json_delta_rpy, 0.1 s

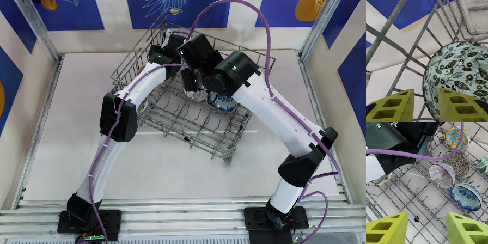R 335 -43 340, 67 17 -73, 28 -96 4, 36. L 622 94 159, 81 37 -46, 8 -84 -54, 21. Camera -179 -4 938, 52 0 -86, -2 -100 -1

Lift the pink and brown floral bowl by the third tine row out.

{"left": {"position": {"x": 0.4, "y": 0.3, "z": -0.5}, "grip": 0.22}}
